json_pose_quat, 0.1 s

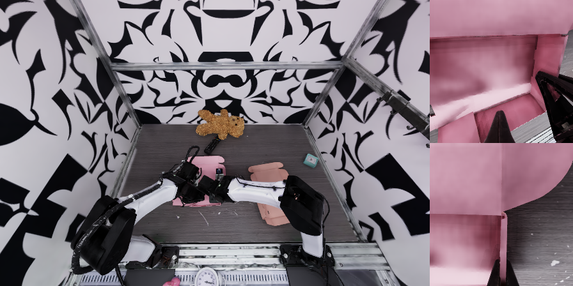R 247 33 28, 36 -1 -93, 3 -100 2, 6. L 224 116 48, 7 -44 -90, -1 -90 44, 0. Camera -48 65 802, 62 -1 -78, -1 -100 0
{"right": {"position": [0.247, 0.033, 0.028], "rotation": [0.009, 0.983, 0.018, 0.181], "gripper": 0.006}, "left": {"position": [0.224, 0.116, 0.048], "rotation": [0.225, 0.974, 0.005, 0.033], "gripper": 0.000}}

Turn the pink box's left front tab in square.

{"left": {"position": [0.210, 0.123, 0.042], "rotation": [0.220, 0.975, 0.005, 0.011]}}
